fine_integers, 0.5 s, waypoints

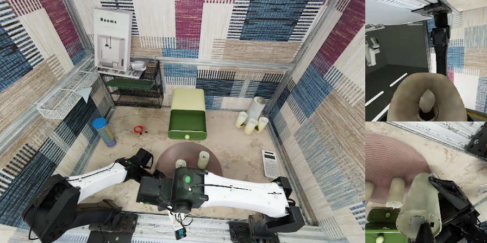R 65 56 241, 29 21 -93, -36 93 10, 0. L 91 69 162, -43 -90 -8, 89 -44 13, 52. Camera -99 6 817, 66 3 -75, 7 -100 1
6479,5562,24096,-4858,27623,2329,0,9131,6909,16183,16385,8888,-13861,5191

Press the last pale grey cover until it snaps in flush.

7014,5666,22670,-4711,27808,1755,0,9026,6906,16357,16286,8823,-14010,1134
